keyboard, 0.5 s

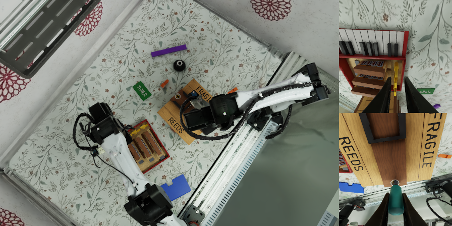R 143 826 121, 2 100 0, 81 -2 58, 24. L -185 899 76, 0 100 0, -58 0 81, 27. Camera 985, 0 98 19, 100 0 0

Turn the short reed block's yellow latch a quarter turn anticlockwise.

R> x11
